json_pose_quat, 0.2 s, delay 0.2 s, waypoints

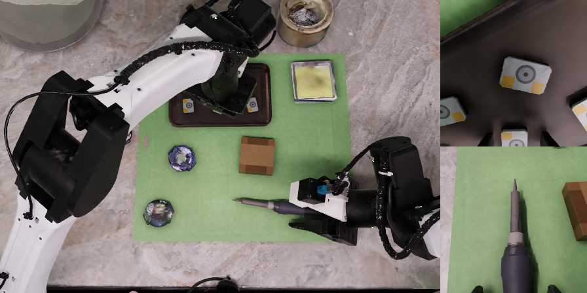R 177 -113 15, 10 80 -59, 99 -13 0, 46. L 360 10 18, 6 -3 -100, -42 -91 0, 37. Camera 0 5 859, 32 1 -95, 0 -100 -1
{"right": {"position": [0.177, -0.113, 0.015], "rotation": [0.301, -0.671, -0.586, -0.341], "gripper": 0.046}, "left": {"position": [0.360, 0.010, 0.018], "rotation": [0.008, 0.976, -0.214, 0.030], "gripper": 0.037}}

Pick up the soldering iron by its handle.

{"right": {"position": [0.175, -0.114, 0.014], "rotation": [0.296, -0.676, -0.584, -0.339], "gripper": 0.000}, "left": {"position": [0.359, 0.011, 0.015], "rotation": [0.006, 0.977, -0.213, 0.026], "gripper": 0.009}}
